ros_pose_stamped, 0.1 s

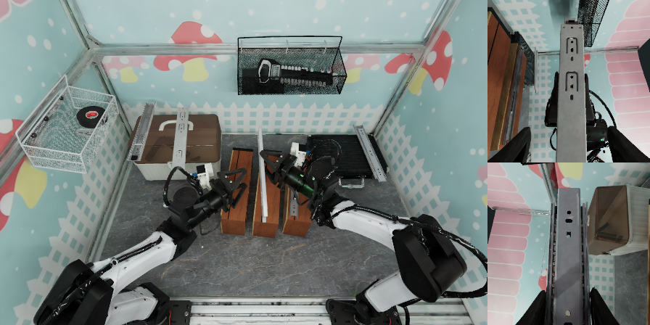R 369 -11 276, 61 79 6, 8 1 -100, 41. L 297 55 267, 64 -77 5, -7 1 100, 72. Camera -127 57 873, 63 -1 -78, 0 -100 1
right_pose: {position: {x: 0.3692, y: -0.0106, z: 0.2759}, orientation: {x: -0.655, y: 0.204, z: -0.254, w: 0.683}}
right_gripper: {position: 0.0406}
left_pose: {position: {x: 0.2970, y: 0.0551, z: 0.2671}, orientation: {x: 0.652, y: 0.218, z: 0.263, w: 0.677}}
left_gripper: {position: 0.0722}

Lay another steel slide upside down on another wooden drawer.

right_pose: {position: {x: 0.3702, y: -0.0096, z: 0.2729}, orientation: {x: -0.657, y: 0.204, z: -0.250, w: 0.681}}
right_gripper: {position: 0.0000}
left_pose: {position: {x: 0.2971, y: 0.0550, z: 0.2668}, orientation: {x: 0.652, y: 0.218, z: 0.263, w: 0.677}}
left_gripper: {position: 0.0724}
